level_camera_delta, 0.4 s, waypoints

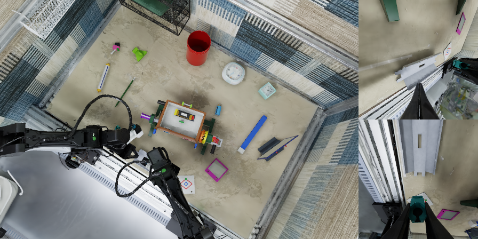R -46 1100 -36, 0 100 -5, 52 5 85, 28. L -189 1125 49, 55 76 -34, 66 -64 -39, 0. Camera 1189, 0 98 18, 100 0 0

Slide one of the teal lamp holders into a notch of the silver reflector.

R497515506507500500472 L500500500500500500500
